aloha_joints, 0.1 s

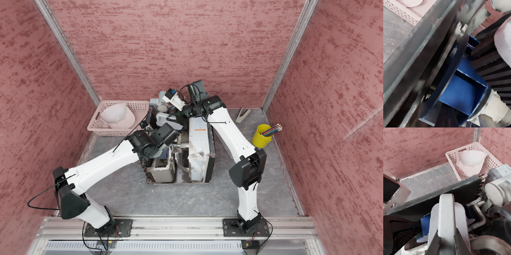R joints 29 113 125 -56 -40 -21, 381 31 320, 17 82 -55, 94 -30 -17, 15. L joints -51 92 90 -63 -34 -77, 306 81 231, 65 10 -76, 46 -84 28, 0. Camera -121 -68 885, 62 0 -79, 0 -100 0
[-0.886, 1.604, 1.562, -1.093, -0.601, -1.348, 0.00, 0.505, 1.967, 2.177, -0.981, -0.702, -0.361, 0.17]

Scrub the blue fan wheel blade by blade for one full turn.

[-0.899, 1.582, 1.549, -1.087, -0.599, -1.354, 0.00, 0.505, 2.003, 2.272, -1.060, -0.706, -0.372, 0.00]
